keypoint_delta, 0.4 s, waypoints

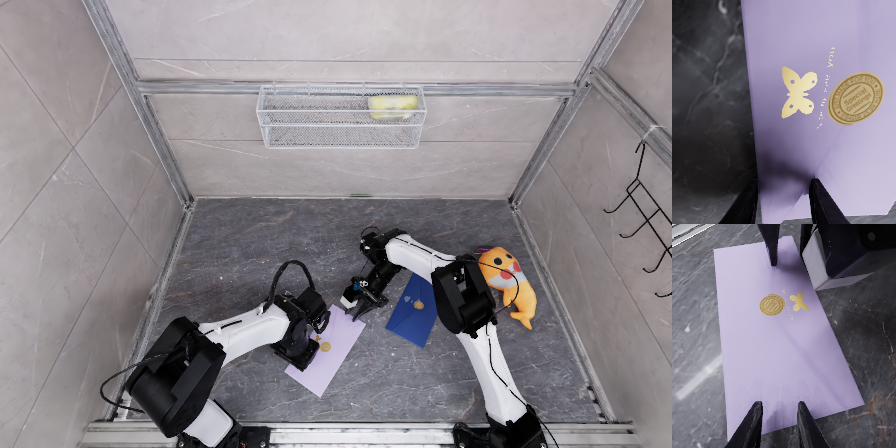R 52 876 412, -55 65 -52, -67 1 74, 25. L -85 891 297, 6 100 -3, 85 -6 -52, 35. Camera 905, 1 77 64, 100 -1 0

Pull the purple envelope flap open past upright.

R503524502499499499505501493 L500500502500499498508501494
